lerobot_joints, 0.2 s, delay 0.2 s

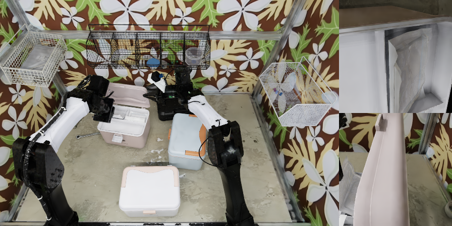R joints 19 132 118 -9 -57 -27, 515 44 247, 17 96 -22, 98 -14 13, 38. L joints -13 108 100 -56 0 -93, 444 203 177, 41 -9 -91, 89 -17 42, 1. Camera -106 -59 876, 63 0 -78, 0 -100 0
{"right_j1.pos": 19.5, "right_j2.pos": 132.2, "right_j3.pos": 118.5, "right_j4.pos": -8.8, "right_j5.pos": -56.9, "right_j6.pos": -27.1, "right_grip.pos": 40, "left_j1.pos": -13.4, "left_j2.pos": 107.6, "left_j3.pos": 99.6, "left_j4.pos": -55.8, "left_j5.pos": -0.5, "left_j6.pos": -93.3, "left_grip.pos": 1}

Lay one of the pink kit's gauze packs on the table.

{"right_j1.pos": 19.5, "right_j2.pos": 132.2, "right_j3.pos": 118.5, "right_j4.pos": -8.8, "right_j5.pos": -56.9, "right_j6.pos": -27.1, "right_grip.pos": 39, "left_j1.pos": -13.6, "left_j2.pos": 106.9, "left_j3.pos": 101.7, "left_j4.pos": -59.9, "left_j5.pos": -0.8, "left_j6.pos": -93.9, "left_grip.pos": 0}
